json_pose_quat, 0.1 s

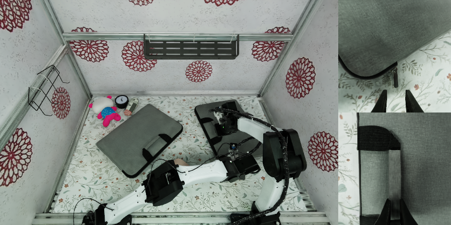R 425 -225 57, 38 10 -92, 25 -97 0, 13. L 220 -252 52, 44 -36 -82, -27 -93 26, 25. Camera -118 56 873, 64 -1 -77, -1 -100 0
{"right": {"position": [0.425, -0.225, 0.057], "rotation": [0.025, -0.972, -0.125, -0.197], "gripper": 0.013}, "left": {"position": [0.220, -0.252, 0.052], "rotation": [0.162, 0.950, -0.100, 0.249], "gripper": 0.025}}

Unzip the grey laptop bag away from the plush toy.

{"right": {"position": [0.428, -0.226, 0.054], "rotation": [0.023, -0.971, -0.117, -0.206], "gripper": 0.000}, "left": {"position": [0.222, -0.260, 0.043], "rotation": [0.172, 0.948, -0.101, 0.249], "gripper": 0.024}}
